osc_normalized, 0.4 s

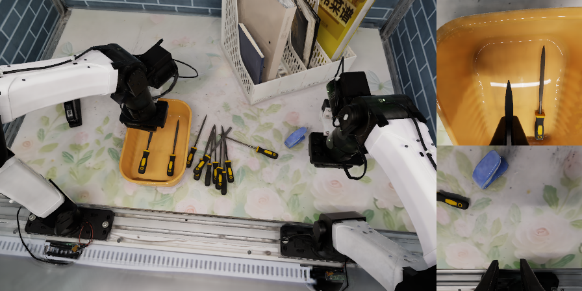R 170 -281 116, 11 0 -99, 3 -100 0, 25. L 244 137 75, 6 0 -100, -4 -100 -1, 7. Camera -96 -63 710, 43 3 -90, 9 -100 0

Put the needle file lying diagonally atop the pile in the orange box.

[0.000, 0.000, 0.000, 0.000, 0.000, 0.000, 0.47, 0.001, 0.024, -0.182, -0.009, -0.013, 0.037, 1.00]
